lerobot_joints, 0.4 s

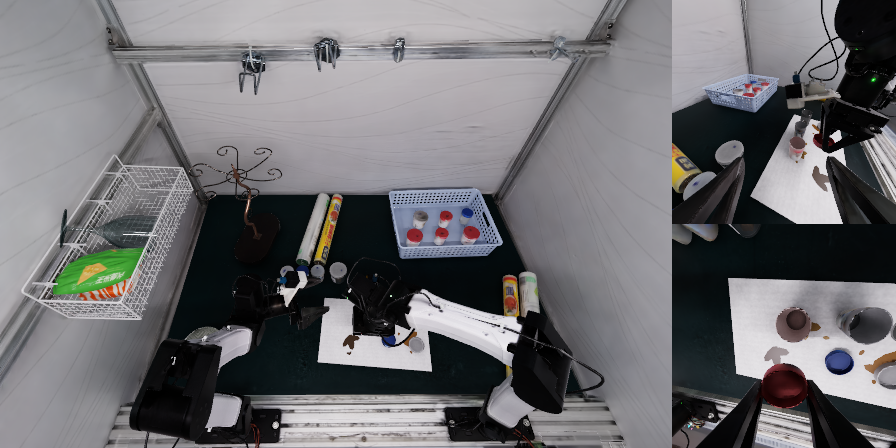R joints 55 97 73 -51 2 56, 211 -10 94, 16 19 -97, -1 -98 -20, 42. L joints -10 82 22 45 64 10, 273 107 154, 27 -96 -11, -96 -28 7, 85. Camera -83 62 905, 62 0 -78, -1 -100 -1
{"right_j1.pos": 54.7, "right_j2.pos": 97.4, "right_j3.pos": 73.0, "right_j4.pos": -51.0, "right_j5.pos": 1.5, "right_j6.pos": 56.4, "right_grip.pos": 45, "left_j1.pos": -9.5, "left_j2.pos": 81.7, "left_j3.pos": 22.2, "left_j4.pos": 45.4, "left_j5.pos": 64.3, "left_j6.pos": 9.8, "left_grip.pos": 91}

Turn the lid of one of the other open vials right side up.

{"right_j1.pos": 35.3, "right_j2.pos": 88.2, "right_j3.pos": 53.7, "right_j4.pos": -11.6, "right_j5.pos": -41.8, "right_j6.pos": 51.5, "right_grip.pos": 34, "left_j1.pos": -12.6, "left_j2.pos": 85.8, "left_j3.pos": 21.8, "left_j4.pos": 63.6, "left_j5.pos": 64.9, "left_j6.pos": 0.9, "left_grip.pos": 91}
